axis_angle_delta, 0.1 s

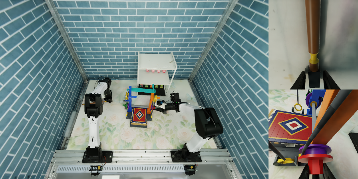R 337 -120 84, 19 85 -49, 97 -9 22, 24. L 460 282 16, 1 -1 -100, 99 16 0, 32. Camera -122 58 892, 63 -1 -78, -1 -100 0

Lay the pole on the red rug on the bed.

right position: 0.0 0.0 0.0; gripper: 0.0
left rotation: -0.53 0.10 -0.84 0.1; gripper: 0.0
